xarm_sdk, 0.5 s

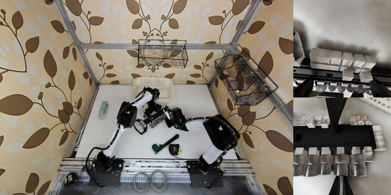R 332 -100 24, 54 40 -74, 58 -81 -2, 4. L 362 -5 33, -23 -21 -95, 74 -67 -2, 89. Camera -137 43 890, 62 2 -78, 1 -100 -1
right.set_servo_cartesian([331.9, -100.5, 23.6, -178.3, -42.1, 34.4])
right.set_gripper_position(39)
left.set_servo_cartesian([361.9, -5.3, 33.2, -178.5, 18.1, 48.2])
left.set_gripper_position(821)

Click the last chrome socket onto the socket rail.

right.set_servo_cartesian([322.9, -108.5, 48.1, -176.5, -42.3, 31.9])
right.set_gripper_position(25)
left.set_servo_cartesian([355.5, -3.4, 49.6, -177.2, 18.6, 47.6])
left.set_gripper_position(828)
